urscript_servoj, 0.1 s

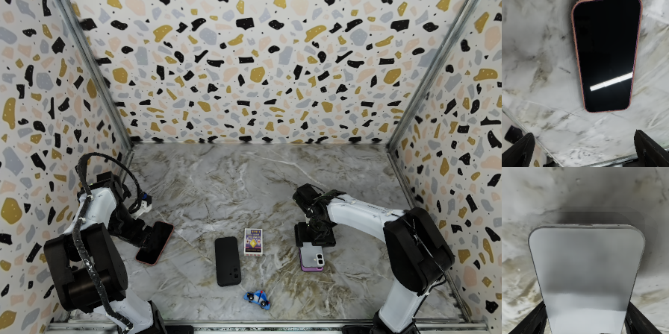R joints 31 103 64 -52 0 30, 264 -147 39, 1 0 -100, 1 -100 0, 71. L joints 22 94 66 -64 -1 44, 257 413 91, 0 0 -100, -37 -93 1, 91. Camera -138 62 889, 65 -1 -76, 0 -100 1
servoj([0.5489, 1.7934, 1.1206, -0.9065, -0.0057, 0.5306]) # right
rq_move(60) # right
servoj([0.3891, 1.6354, 1.1562, -1.1115, -0.0216, 0.7613]) # left
rq_move(5) # left

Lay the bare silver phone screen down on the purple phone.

servoj([0.5490, 1.7928, 1.1190, -0.9095, -0.0104, 0.5295]) # right
rq_move(110) # right
servoj([0.3891, 1.6354, 1.1562, -1.1115, -0.0206, 0.7613]) # left
rq_move(1) # left
